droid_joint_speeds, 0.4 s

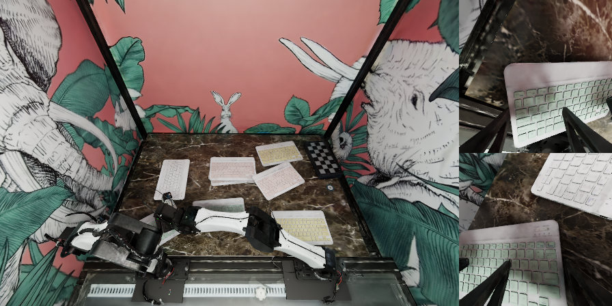R joints 77 151 131 -30 10 46, 185 323 28, 33 56 -76, 51 -78 -36, 80. L joints 78 76 39 -54 15 41, 85 472 40, 25 -8 -96, 57 -79 21, 77. Camera -132 60 869, 64 -1 -77, 0 -100 1

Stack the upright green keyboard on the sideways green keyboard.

[-0.04, -0.09, -0.15, 0.04, 0.03, 0.05, 0.12, -0.14, -0.10, 0.04, -0.09, 0.02, -0.10, 0.15]
